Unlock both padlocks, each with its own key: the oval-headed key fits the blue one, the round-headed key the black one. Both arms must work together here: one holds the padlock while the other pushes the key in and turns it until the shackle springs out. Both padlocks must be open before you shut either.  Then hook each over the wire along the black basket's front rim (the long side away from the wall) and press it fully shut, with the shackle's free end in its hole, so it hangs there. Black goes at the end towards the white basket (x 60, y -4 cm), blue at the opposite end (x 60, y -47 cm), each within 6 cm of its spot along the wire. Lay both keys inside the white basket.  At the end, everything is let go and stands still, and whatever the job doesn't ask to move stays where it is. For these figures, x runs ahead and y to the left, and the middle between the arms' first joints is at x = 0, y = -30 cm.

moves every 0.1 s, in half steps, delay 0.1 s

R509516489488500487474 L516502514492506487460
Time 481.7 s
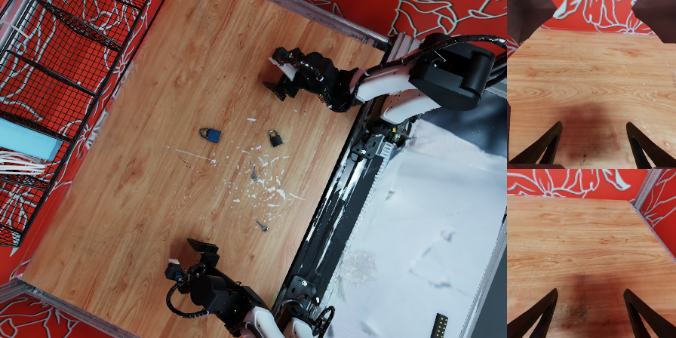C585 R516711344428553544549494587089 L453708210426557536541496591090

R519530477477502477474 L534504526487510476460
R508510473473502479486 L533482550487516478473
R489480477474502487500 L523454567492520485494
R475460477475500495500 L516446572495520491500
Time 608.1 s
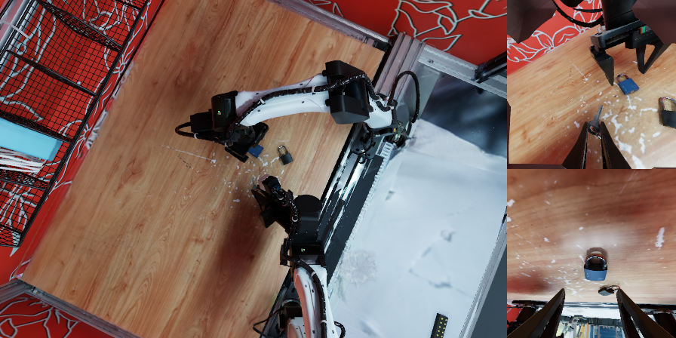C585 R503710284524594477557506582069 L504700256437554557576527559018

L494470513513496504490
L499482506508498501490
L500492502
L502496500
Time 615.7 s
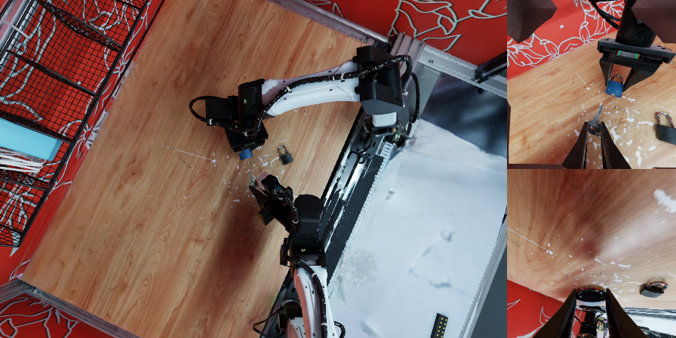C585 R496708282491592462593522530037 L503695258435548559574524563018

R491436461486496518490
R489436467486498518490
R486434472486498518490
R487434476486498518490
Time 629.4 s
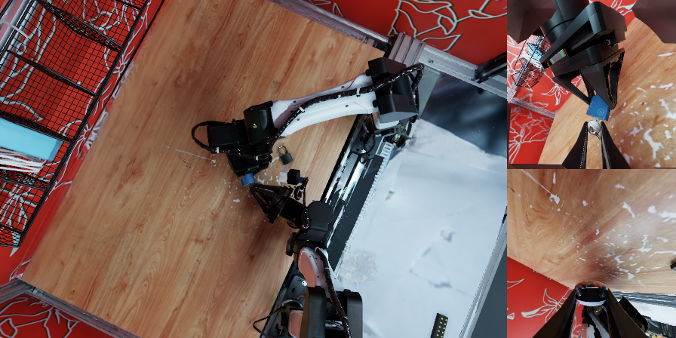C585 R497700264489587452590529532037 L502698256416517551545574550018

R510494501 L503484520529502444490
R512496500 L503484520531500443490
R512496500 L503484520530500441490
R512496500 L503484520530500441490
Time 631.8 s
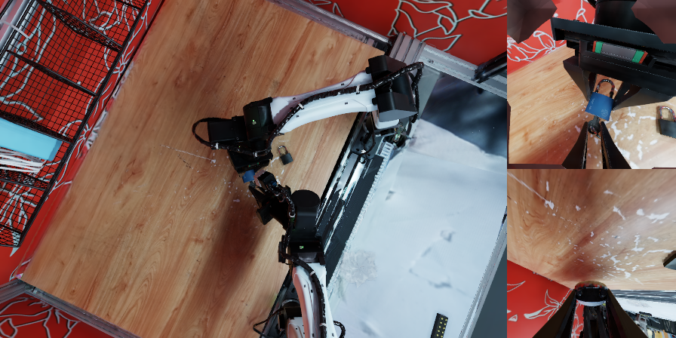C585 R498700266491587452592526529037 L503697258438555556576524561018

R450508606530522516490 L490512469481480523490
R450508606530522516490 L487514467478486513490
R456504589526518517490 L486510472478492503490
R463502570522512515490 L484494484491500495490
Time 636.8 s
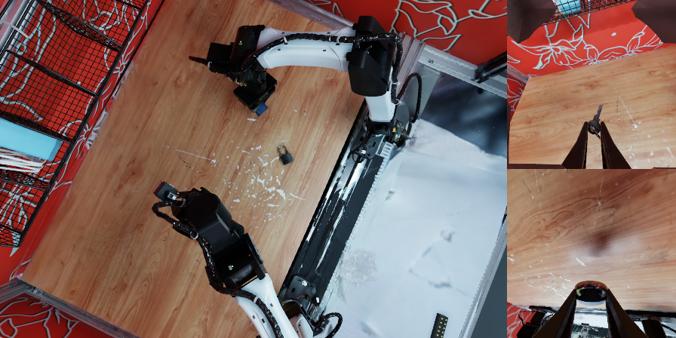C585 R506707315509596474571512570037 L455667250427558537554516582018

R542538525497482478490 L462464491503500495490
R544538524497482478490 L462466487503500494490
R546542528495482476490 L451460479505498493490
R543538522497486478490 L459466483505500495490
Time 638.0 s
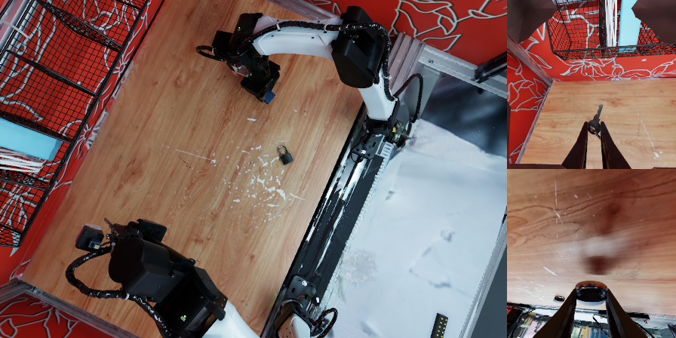C585 R511713325519595474560509579037 L432647233421554528539510591018

R536544497497498478490 L474464473506500497490
R538546497495498478490 L476466471506502497490
R538546495495498478490 L469456462506500499490
R538542495495498478490 L474464471
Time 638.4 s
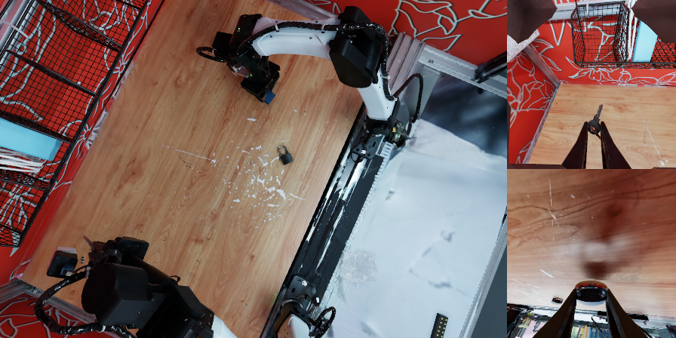C585 R512715326520595474560509580037 L426641225419553525534508594018

R535538493497500478490 L478462471506502499490
R535534493497500480490 L480464470506502499490
R535532493497500480490 L474456459506500499490
R535532493497500480490 L480464468
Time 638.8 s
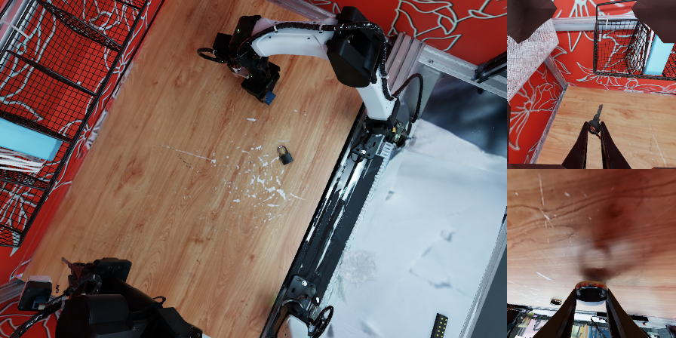C585 R512716326520594474560509580037 L420633216416550521528506596018

R535530493497500480490 L483464468504502499490
R531526494498500482490 L485466466504504499490
R522514497498500488490 L482458454506502501490
R514504498499500492490 L485466466506502501490
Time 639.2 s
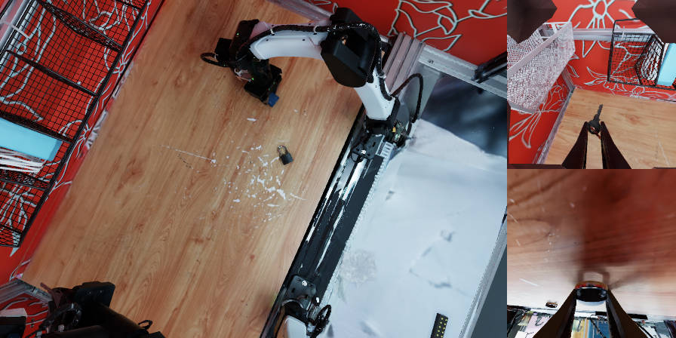C585 R515720325526593473560506580037 L417628208415549518524505597018

R510502499499500494490 L489464467506502501490
R508502499 L489464467504504501490
R506502499 L489460461505502503490
L491456447505500503490
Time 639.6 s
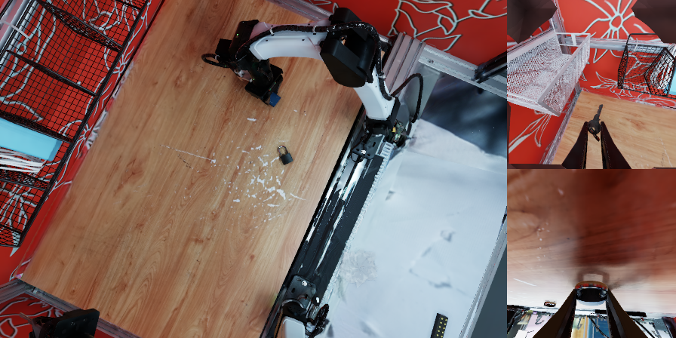C585 R516720325528592473560505580037 L415621199413546515519504598018

L495456448505500503490
L497464464504504501490
L501466464504504501490
L501472465504504501490
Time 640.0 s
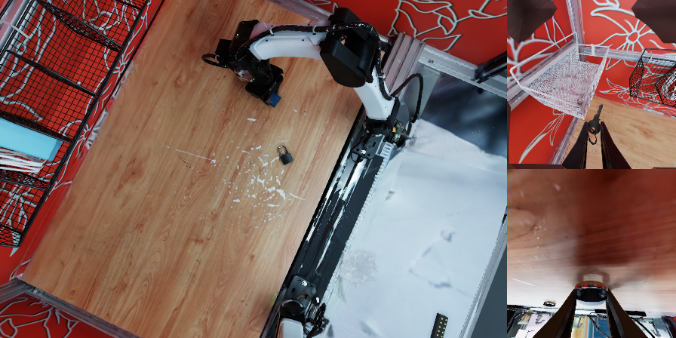C585 R517720325528592473560505580037 L414614187410543510512503599018

L502474467504504501490
L500474474504504501490
L498476484505506503490
L497480490505506503490
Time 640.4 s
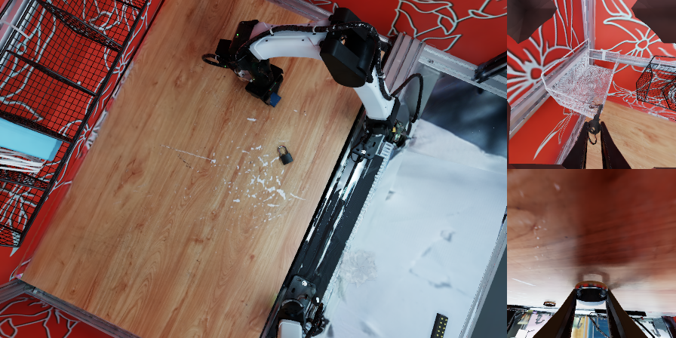C585 R517720325528592473560505580037 L414609179409541506508502600018

L495484493502506502490
L495484497502508502490
L496484501503508504490
L498488500502508502490
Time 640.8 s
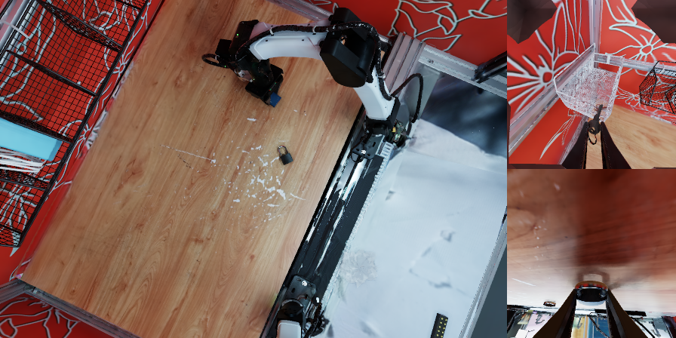C585 R517720325528592473560505580037 L414607175408540504505502600018

L498488502502508502490
L496484501503508504490
L497486505503508504490
L495492511502508502490
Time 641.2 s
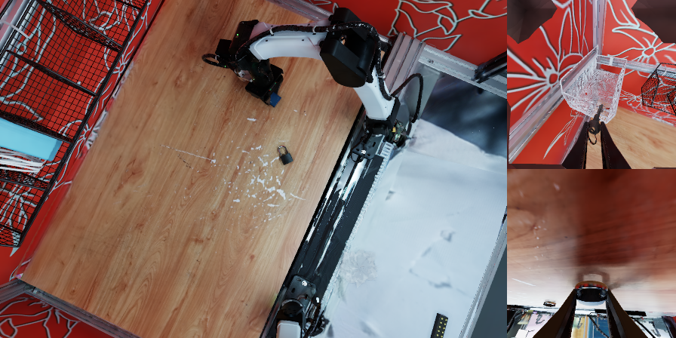C585 R517720325528592473560505580037 L414605173408539503504502600018

L496494515502510502490
L496496515502510502490
L496496515502510502490
L496496515502510502490
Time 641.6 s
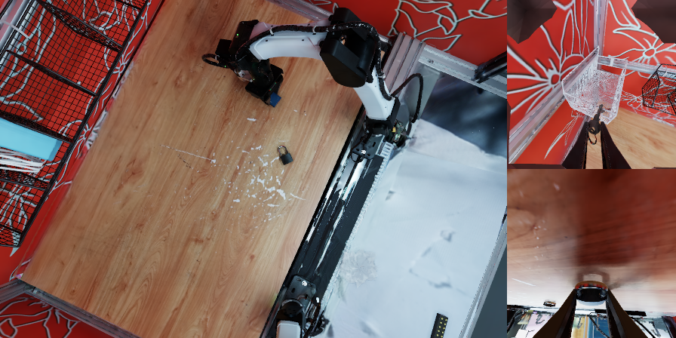C585 R517720325528592473560505580037 L414605172408539503504502600018

L496496513502508502490
L497496508
L499496504
L498494502
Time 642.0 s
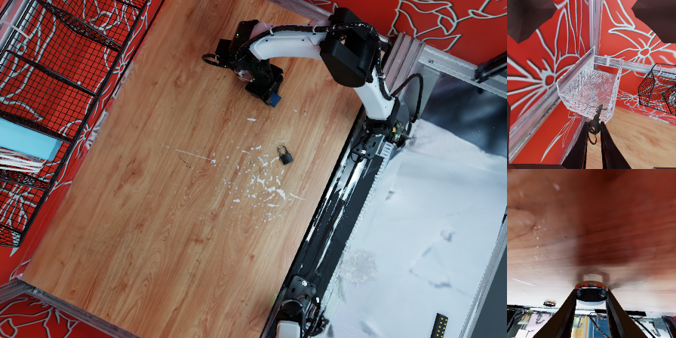C585 R517720325528592473560505580037 L413605174408539507508500600018

L500494500
L500496498
hold
hold
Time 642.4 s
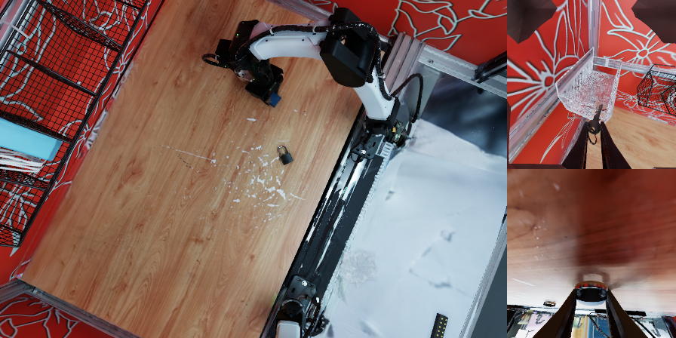C585 R517720325528592473560505580037 L413605174408538508508500600018

R500500498500500500533 L484496502501498504490
R502500498500500498533 L467494507501498506490
R504496497498500498529 L446500516501498508490
R502492500 L432508521501498506490
R498480502 L434516521
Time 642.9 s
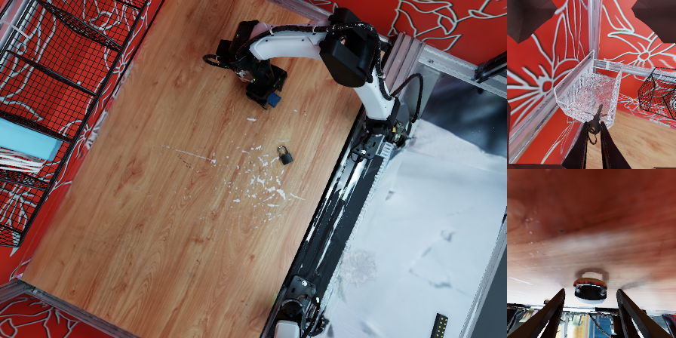C585 R518720324530591472560505580069 L407606175407537508508501600018

R494468503501498504500 L440514522
R489448506506498511500 L456514516500496500490
R481428511511498519500 L465512513
R474412516520496530500 L473512510502496498490
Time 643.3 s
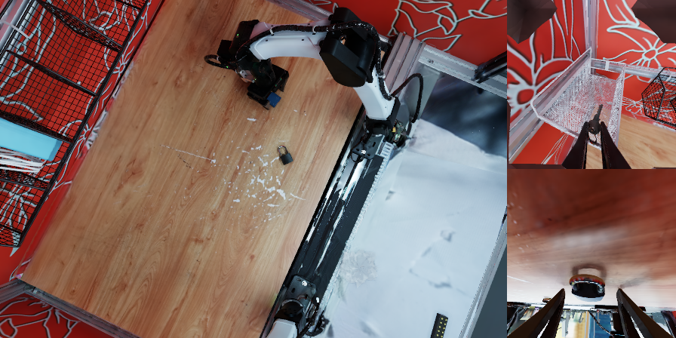C585 R519719324531591472561504579069 L399609178408537508509501600018

R466394519528494541500 L477518509
R462396517535492546500 L483512506
R460408516541492547500 L493516505501496494490
R457434510543490547500 L499510504501496496516
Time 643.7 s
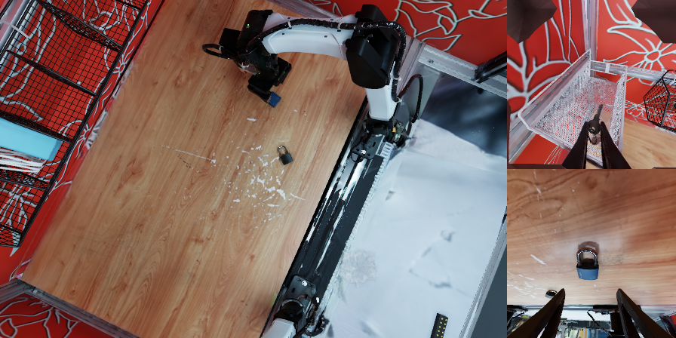C585 R517708327520596482559503581069 L395611178407537508509501600018

R453448509543490549500 L503506506501496496516
R453456510543492551500 L503508506501496496514
R447456513544494555500 L505508505
R445454514544496559500 L503510504
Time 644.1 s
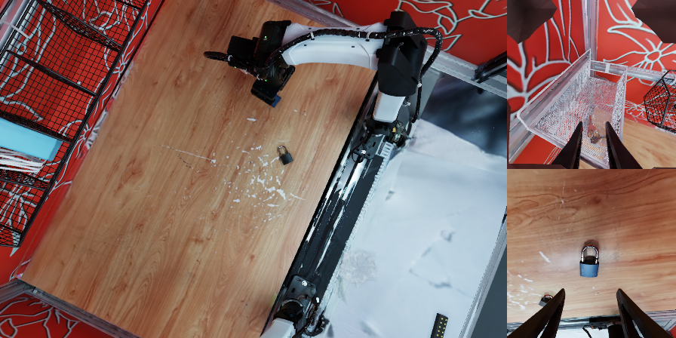C585 R517705326507600499554497584069 L395610179407537508509501600032

R441452514543498563500 L500510500
R441448514541500565500 L500508498
R437442515540502567500 L500506498
R437440513538504571500
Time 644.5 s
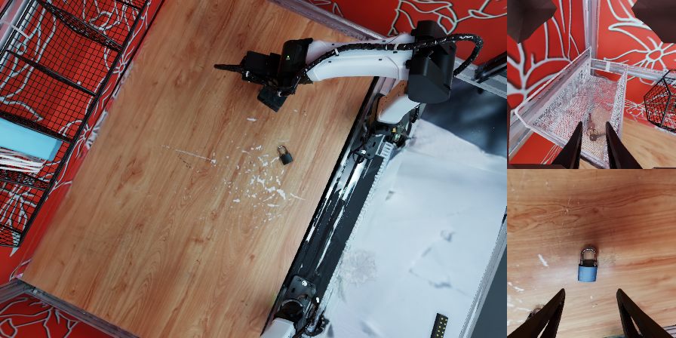C585 R518706325491598515552492585069 L395611179408538507507500600032

R435438511539504575500
R439442510537506578500
R439442510533508580500
R441444510532510582500
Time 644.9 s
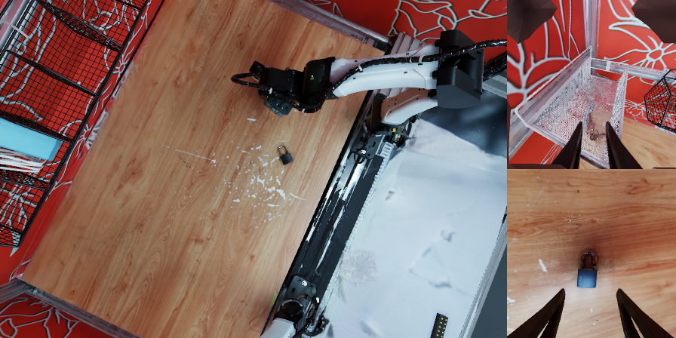C585 R519708325472591529554490584069 L395611179408538507507500600032

R443444510528512587500
R448446507523510576500
R450442505517508562500
R446436505513506553500
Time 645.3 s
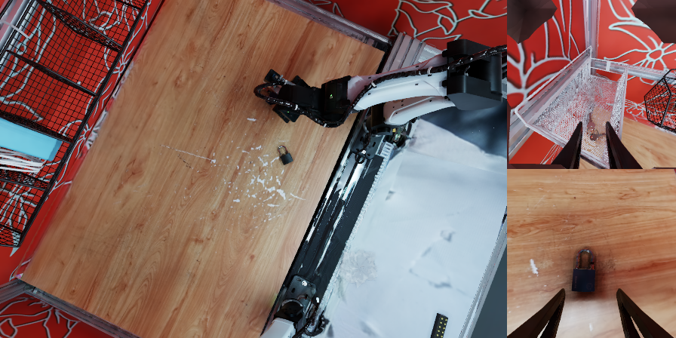C585 R522713325456581539557491582069 L395611179408538507507500600032

R450438503510504547500
R458444502508502541500
R462444499507502539500
R460444500507502537500
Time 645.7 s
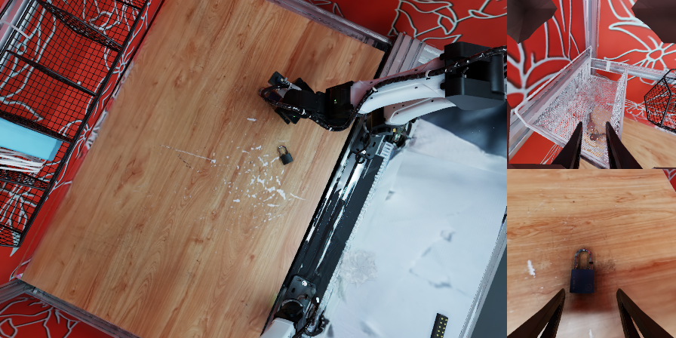C585 R522715325452577542558492581069 L395611179408538507507500600032

R459444498507502535500
R460446500505502536500
R460446500505502534500
R458442500505502534500
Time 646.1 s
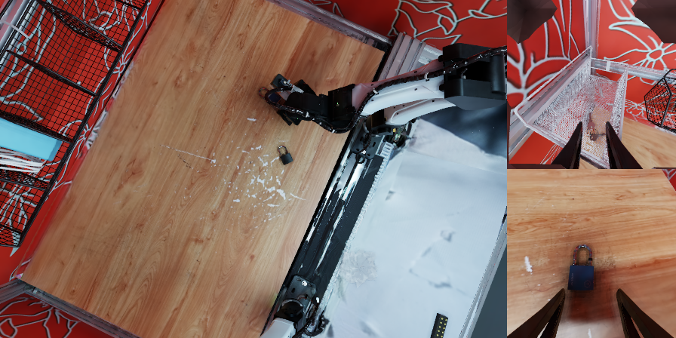C585 R524717324451576543558492581069 L395611179408539507507500600032

R454438500505502534500
R452436501505502534500
R454438500505502534500
R456438500504502532500
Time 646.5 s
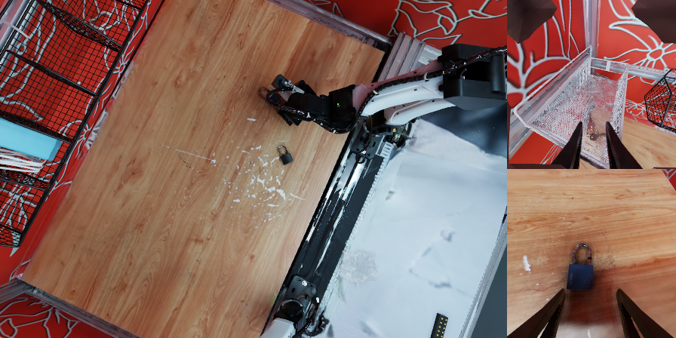C585 R524717324450575543558492581069 L395612179408539507507500600032

R456438500504502532500
R460444500502502528500
R466458501501502522500
R474472502500500514500
